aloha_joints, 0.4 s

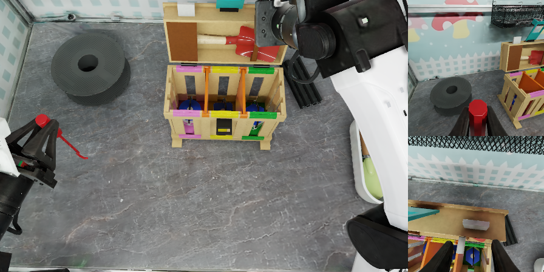R joints 27 121 140 -66 15 13, 495 -112 314, 71 6 -70, 10 -99 2, 48. L joints 5 35 32 -5 20 3, 286 274 286, 96 -25 -13, -25 -97 0, 18. Camera 122 1 729, 33 2 -94, 3 -100 -1
[0.095, 0.603, 0.563, -0.096, 0.346, 0.055, 0.20, 0.464, 2.108, 2.451, -1.152, 0.260, 0.224, 0.54]

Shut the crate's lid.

[0.095, 0.603, 0.563, -0.096, 0.346, 0.055, 0.00, 0.465, 2.092, 2.444, -1.118, 0.270, 0.224, 0.56]
